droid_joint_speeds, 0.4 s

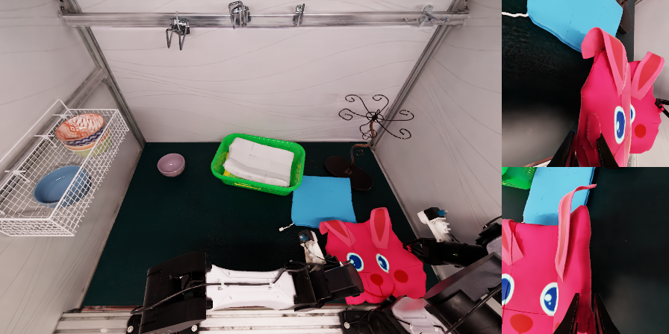R joints -60 78 53 -70 -36 -64, 184 -422 128, 47 36 -80, 14 -93 -34, 18. L joints -83 109 76 -16 -28 -88, 141 -169 123, 54 -51 -67, 7 -76 64, 19. Camera -58 60 793, 64 -1 -77, -1 -100 0

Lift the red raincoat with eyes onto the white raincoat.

[0.51, -0.35, 0.28, 0.01, -0.12, 0.92, 1.00, 0.41, -0.34, 0.06, -0.19, 0.36, 0.56, 1.00]
